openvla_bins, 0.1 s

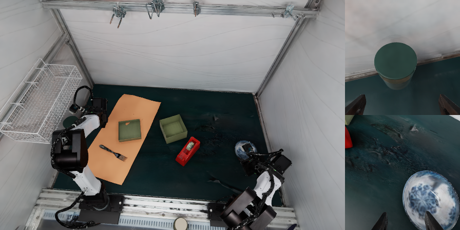R 353 208 911, -23 -24 94, 88 -47 9, 46. L -485 33 995, -80 8 59, 30 -80 52, 94. Camera 977, 0 -57 -82

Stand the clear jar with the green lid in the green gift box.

128 128 128 128 128 128 124 128 128 128 128 128 128 255
